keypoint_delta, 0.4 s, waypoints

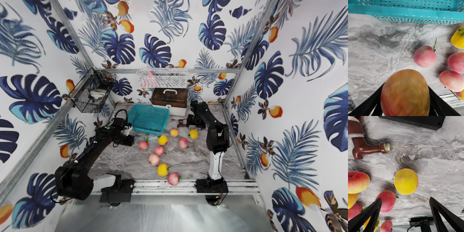R 161 777 506, 0 100 -1, 99 0 -14, 93. L -322 754 376, 7 97 24, 98 -3 -17, 67. Camera 895, 0 78 63, 100 0 0

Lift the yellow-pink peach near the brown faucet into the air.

R500499500 L495477564499453584585445593
